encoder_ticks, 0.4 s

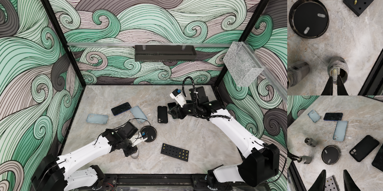R joints 21 81 71 -41 -30 -8, 313 -94 241, 33 66 -67, 70 -65 -30, 29. L joints -45 66 41 -44 6 17, 159 115 103, 18 -33 -93, -90 -44 -1, 9. Camera -135 62 908, 64 0 -77, 0 -100 0
2284,2974,2851,1584,1701,1958,29,1535,2802,2518,1542,2120,2243,9

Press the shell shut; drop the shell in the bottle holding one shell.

2284,2974,2853,1584,1701,1957,30,1524,2855,2549,1469,2095,2252,7
